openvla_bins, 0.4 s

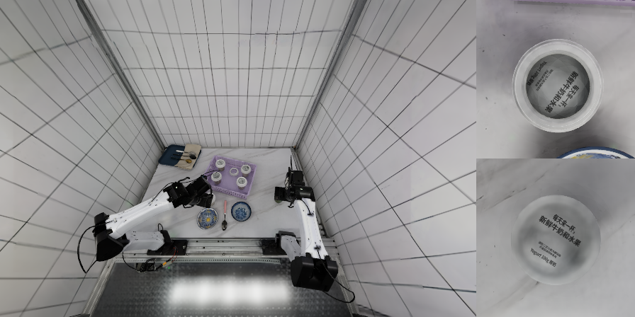R 261 204 782, 7 29 96, 99 11 -11, 90. L -192 217 771, 9 29 95, 97 19 -15, 89. Camera 901, 0 -64 -77

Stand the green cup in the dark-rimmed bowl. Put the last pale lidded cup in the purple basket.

130 141 178 128 126 127 250 134 143 175 129 129 129 248
